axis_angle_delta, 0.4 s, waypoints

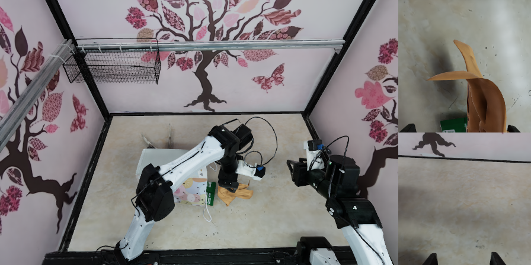R 256 -277 256, 86 18 -48, 17 -98 -7, 46. L 240 -73 167, -11 -28 -95, -95 32 2, 76. Camera -129 63 884, 64 -1 -76, -2 -100 0

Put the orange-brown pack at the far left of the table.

right position: 0.0 0.0 0.0; rotation: 0.00 -0.12 0.99 0.1; gripper: 4.5
left position: -0.7 1.7 11.8; rotation: -0.57 0.05 0.82 24.9; gripper: 7.3
